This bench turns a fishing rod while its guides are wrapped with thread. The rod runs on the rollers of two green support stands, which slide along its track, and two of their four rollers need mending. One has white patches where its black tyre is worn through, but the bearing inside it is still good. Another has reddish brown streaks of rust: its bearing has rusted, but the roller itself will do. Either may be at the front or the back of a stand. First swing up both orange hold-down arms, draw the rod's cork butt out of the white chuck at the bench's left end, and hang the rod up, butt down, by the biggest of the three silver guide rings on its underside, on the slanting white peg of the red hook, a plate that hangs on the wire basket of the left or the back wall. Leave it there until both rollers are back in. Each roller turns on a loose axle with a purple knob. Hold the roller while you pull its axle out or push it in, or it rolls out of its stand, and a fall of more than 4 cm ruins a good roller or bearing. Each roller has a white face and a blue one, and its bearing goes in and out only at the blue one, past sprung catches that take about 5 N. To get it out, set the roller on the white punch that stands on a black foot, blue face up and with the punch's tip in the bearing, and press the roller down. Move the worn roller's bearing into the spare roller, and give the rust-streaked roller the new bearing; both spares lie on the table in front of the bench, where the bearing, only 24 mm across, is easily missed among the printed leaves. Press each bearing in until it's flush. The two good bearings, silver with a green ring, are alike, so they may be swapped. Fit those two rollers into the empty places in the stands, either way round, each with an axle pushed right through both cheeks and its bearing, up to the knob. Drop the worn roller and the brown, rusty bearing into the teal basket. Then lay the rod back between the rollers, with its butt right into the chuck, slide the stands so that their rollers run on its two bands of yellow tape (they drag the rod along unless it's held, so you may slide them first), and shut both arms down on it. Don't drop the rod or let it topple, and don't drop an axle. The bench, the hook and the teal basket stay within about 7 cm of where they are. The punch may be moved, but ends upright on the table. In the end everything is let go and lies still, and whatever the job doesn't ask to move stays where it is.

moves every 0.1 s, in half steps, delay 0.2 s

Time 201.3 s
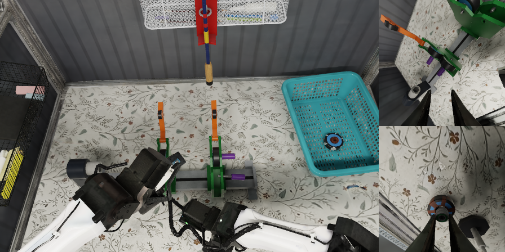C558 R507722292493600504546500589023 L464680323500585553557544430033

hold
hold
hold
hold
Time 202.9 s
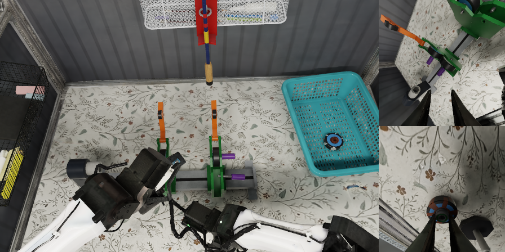C558 R510726291496600502546500589023 L464680323500585553557544430033

R490496499503500505500
R493496499503500505500
R493496499503500505500
R494496500503500505500
R493496499
R493496499
R496496499
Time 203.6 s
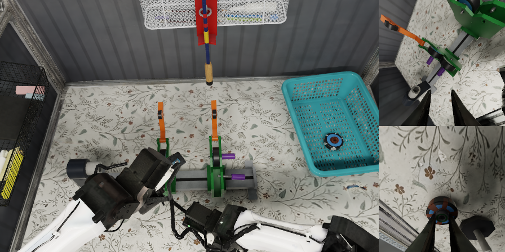C558 R509726291495600502546500589023 L464680323500585553557544430033

R498496499
R500496497
hold
hold
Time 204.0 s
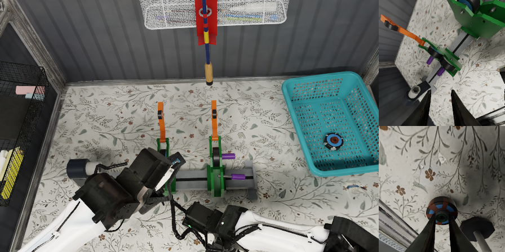C558 R509725291494600503546500589023 L464680323500585553557544430033

hold
hold
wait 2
R501500498498500499514
R500500500498500499507
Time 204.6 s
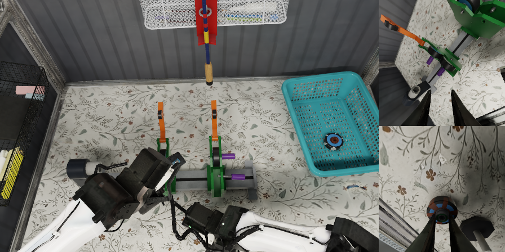C558 R509725291493600504546500589023 L464680323500585553557544430033

hold
hold
hold
hold
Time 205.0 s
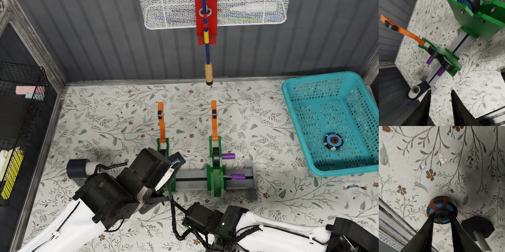C558 R509725291493600504546500589031 L464680323500585553557544430033

hold
R492482506500500503500
R485462514502502504500
R491470511502502501500
R502484504
R513498498
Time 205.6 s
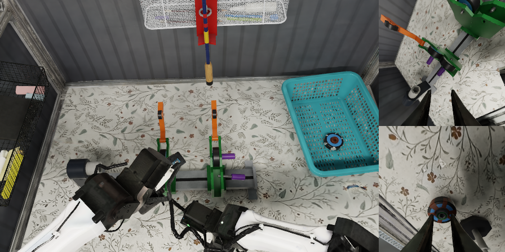C558 R506722293491600505546500589031 L464680323500585553557544430033

R513500498
R511500499497502497495
R510500498497500497495
R510500498497500497494
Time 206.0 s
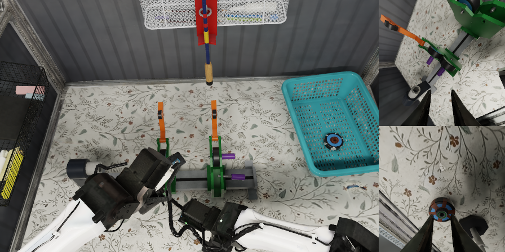C558 R507722292492600504546500589029 L464680323500585553557544430033

R507500498498500499494
R506500500498500499494
R504500501500500500494
R504500501500500500494
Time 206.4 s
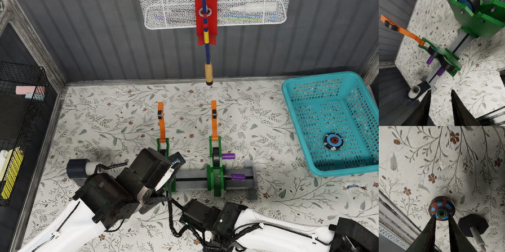C558 R507722292493600504546500589019 L464680323500585553557544430033

R504498501500500500494
R503500500500500500495
hold
R503502500
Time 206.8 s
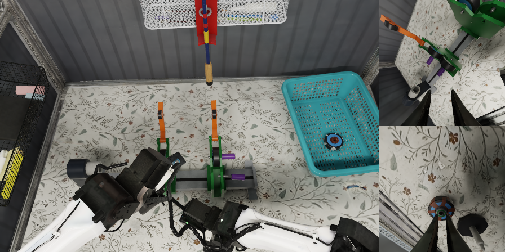C558 R508721292493600504547500588012 L464680323500585553557544430033

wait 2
R504512495500500497500
R507522495498500496500
R501524498
R492520503502500501500
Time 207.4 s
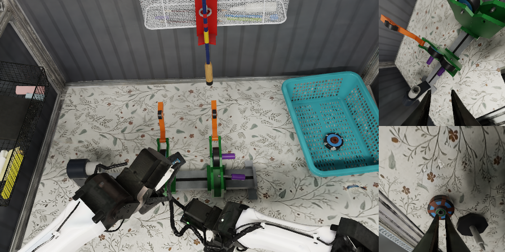C558 R509722292494600503547500589012 L464680323500585553557544430033

R492520503
R498522499498500499500
R503522497497500495500
R504522495497500495500
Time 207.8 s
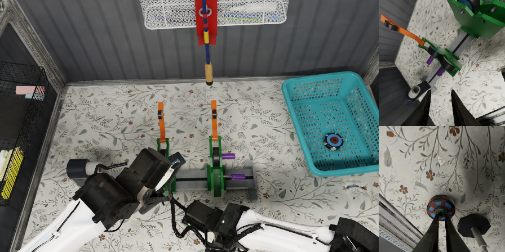C558 R509724292494600504547500589012 L464680323500585553557544430033

R503522497497500495500
R503520497
R501518498
R500516500
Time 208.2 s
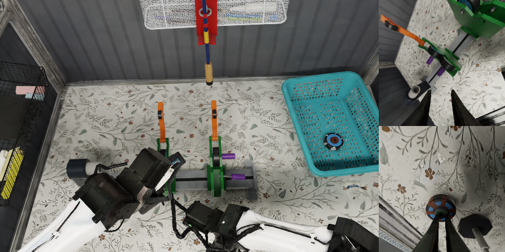C558 R510724291494600503547500589012 L464680323500585553557544430033

R500516500
R500516500
R500516500
R500512500
R500504500
R500504500
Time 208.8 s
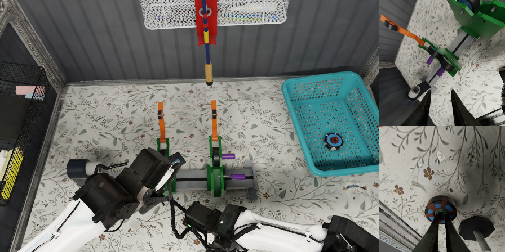C558 R510726291496600502547500589012 L464680323500585553557544430033

R500504500
R500504500
R500504500
R501504498
R501504498
R501504498
R501504498
R501504498
R490482505502500504500
R481458510505500510500
R485458508510502516540
R490458505513504522540
R495462503513504522540
R492466503510504516527
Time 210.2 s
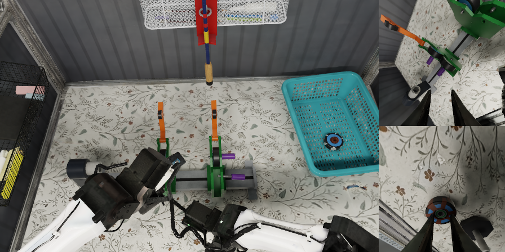C558 R509725292493600504547500589050 L464680323500585553557544430033

R486472507508504512518
R486476507505504510505
R489476506505504510500
R489476504505504510500
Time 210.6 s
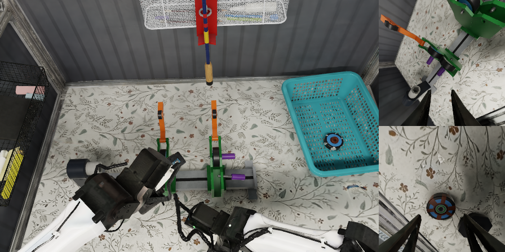C558 R510723291490599506547500588077 L464680323500585553557544430033

R490478505505502510500
R492482503505502507500
R496492502
hold
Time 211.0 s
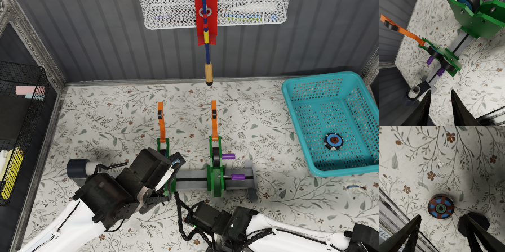C558 R509720292486599508548500588077 L464680323500585553557544430033

hold
hold
R503518497498498499500
R505532491498498496500
R505544491
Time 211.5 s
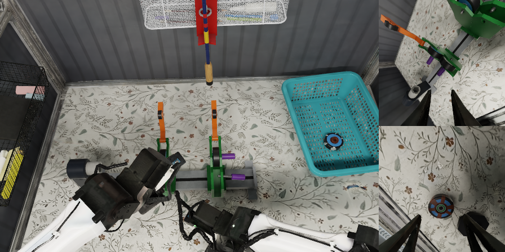C558 R509720292486599508549500587077 L464680323500585553557544430033

R505550491
R501550493
R500546494
R494530498
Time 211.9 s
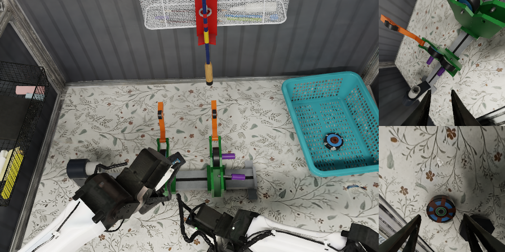C558 R510726291487599507549500587077 L464680323500585553557544430033

R492516501502498501500
R493508499
R497508497
R501510496
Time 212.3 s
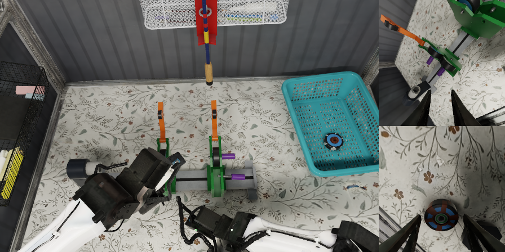C558 R508728292485599508549500587077 L464680323500585553557544430033

R501510496
R502510494497498497495
R502510494498498496495
R502510494498498496494
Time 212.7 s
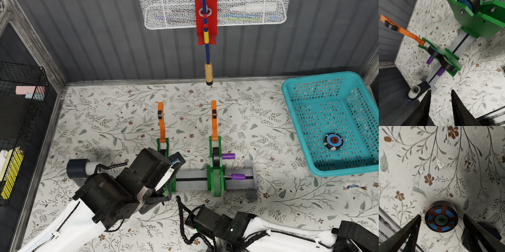C558 R508728292485598509549500587075 L464680323500585553557544430033

R502508494498498496494
R503506497498500499494
R503502500498500499494
R503502500500500500494
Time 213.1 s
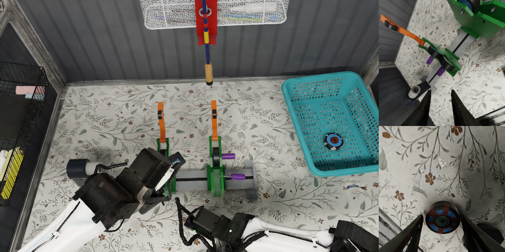C558 R508729291486599508548500588066 L464680323500585553557544430033

R503502500500500500494
R503502500500500500494
R500500500500500500494
R499498502500500500494
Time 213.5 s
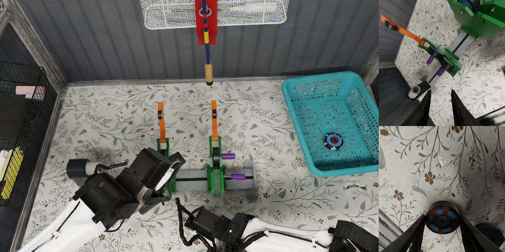C558 R508729291486599508548500588058 L464680323500585553557544430033

R499498502500500500495
R499498502500500500495
R495464503500500503507
R490430505502500504500
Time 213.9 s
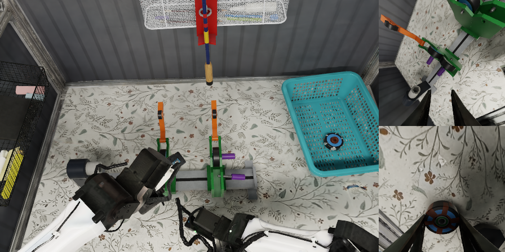C558 R508729291486599508548500588058 L464680323500585553557544430033

R464396517506512532500
R441372525511524560500
R421354529514532587500 L518466495499492480500
R410350530513534601500 L535430491497484458500
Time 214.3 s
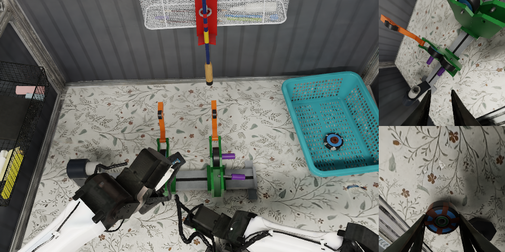C558 R506719292478597511551502586058 L464680323500585553557544430033

R414344526509530606500 L560408470480470429500
R415328524507526610500 L577404451459460411500
R428316519507520607500 L577424424436454409500
R440306511507514607500 L573446407418454415500
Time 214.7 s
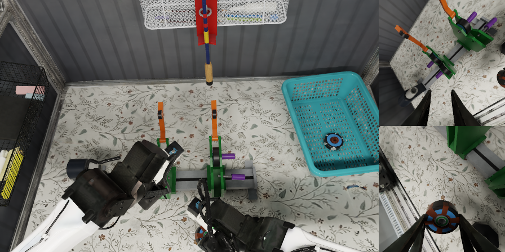C558 R497701294441578522559522578058 L471667322517584552573524436033

R454328507507508589500 L564474399403456431505
R466350505508504573500 L555486397397456445505
R475390507506502551500 L540504405404462464500
R483422507505500536500 L527518412412468479500
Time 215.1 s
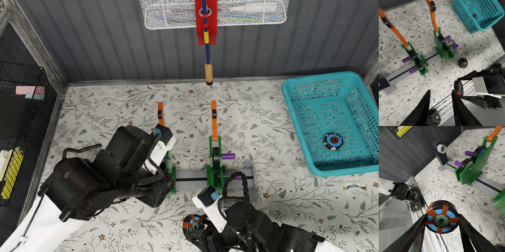C558 R490680295417547528550544575058 L481658310543587524585469458038

R490444505505500525500 L514518435437478487500
R493452505506500521500 L509510460458486493500
R493452505507500519500 L507502477477492496500
R493452505508500518500 L505502486484496497500
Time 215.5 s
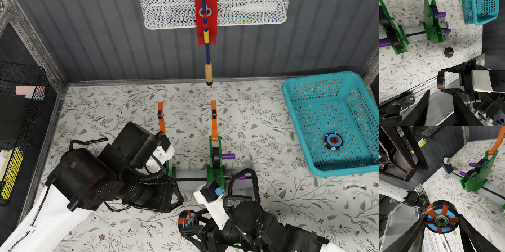C558 R489678295414543528548547574058 L483660302547588505587455478038

R495456503507500517500 L504502490489498498500
R496466505505500512500 L505502491491498498500
R497480503505500507500 L504502493493500499500
R499492502 L503500497
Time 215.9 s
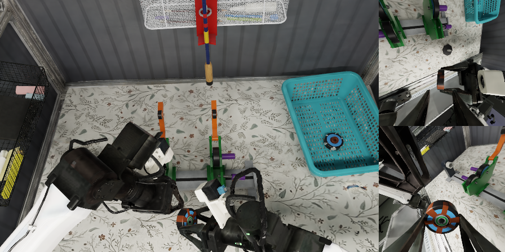C558 R489673296412537529545548575058 L483660300548588502586454481038

hold
hold
hold
hold
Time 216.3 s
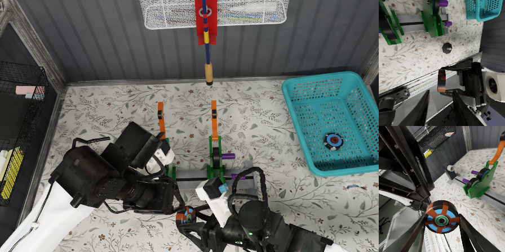C558 R489672296411535529544549575058 L483661300548588500586453482038

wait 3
L504510498
L508520494
L514528493
L517532496
L518526500
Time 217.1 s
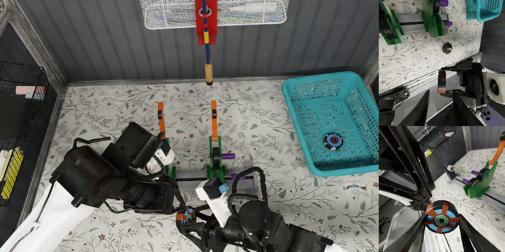C558 R489672296411535529544549575058 L484663300547588498587454483038

L519524503505500497500
L517524504507500498500
L517524502507500498500
L513514503507500498500
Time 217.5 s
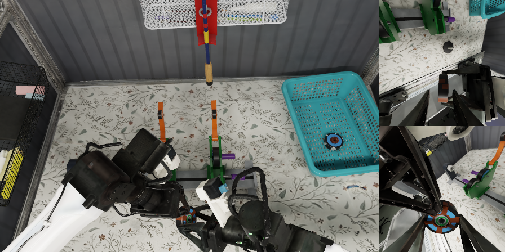C558 R489672296411535529544548576058 L486668299547588497587453483038

L508502507507498498500
L505496507508498497500
L503498505507498498500
L502498504507500498500
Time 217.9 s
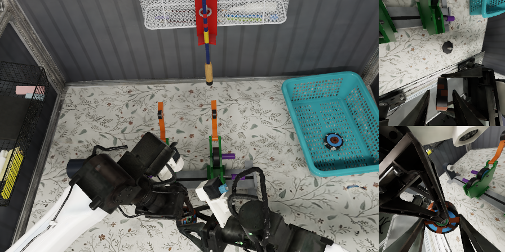C558 R489672296411535529544548576058 L488669299547588497587453483038

L500498503506500500500
L500498503506500500495
L500498503506500500495
L500498503506500500494
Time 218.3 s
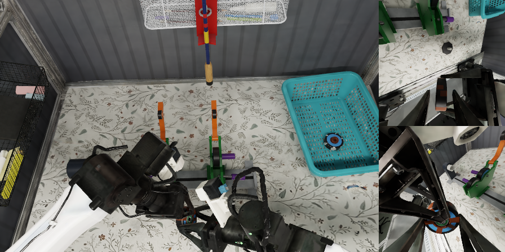C558 R489672296411536529544548576058 L488669300548588498586453483035

L499500502506500500494
L500502500503500500494
L500504500502500501494
L500504500499500502494
